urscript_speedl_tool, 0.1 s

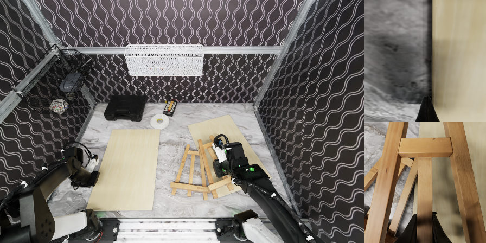R 164 686 305, -21 82 53, 94 1 35, 19. L -438 786 247, -5 100 8, 100 5 -2, 0. Camera 800, 0 78 63, 100 0 0

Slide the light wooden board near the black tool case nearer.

speedl(in_tool([0.000, 0.000, 0.000, 0.00, 0.00, 0.00]), a=5) # right
rq_move(244) # right
speedl(in_tool([-0.046, 0.129, -0.004, -0.02, 0.00, -0.28]), a=5) # left
rq_move(255) # left
